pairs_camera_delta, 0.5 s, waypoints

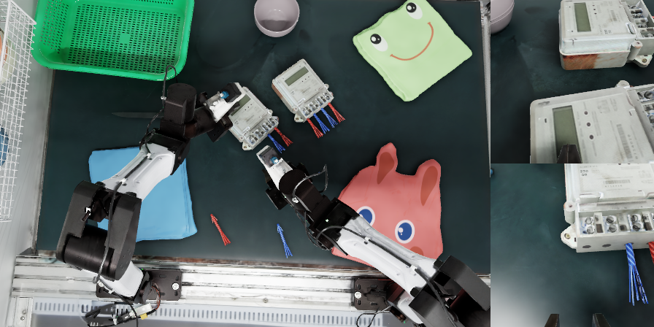R 62 15 891, -46 -45 77, 77 -63 9, 26. L -27 -135 903, 69 -38 62, 54 84 -9, 0. Camera 940, 0 -13 -99

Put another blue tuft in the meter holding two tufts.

R: position x=+36 y=+177 z=-17 rotation rx=-0.8 ry=+3.9 rz=+19.3 grip=+1 | L: position x=-3 y=+6 z=+7 rotation rx=-2.0 ry=-0.7 rz=-0.4
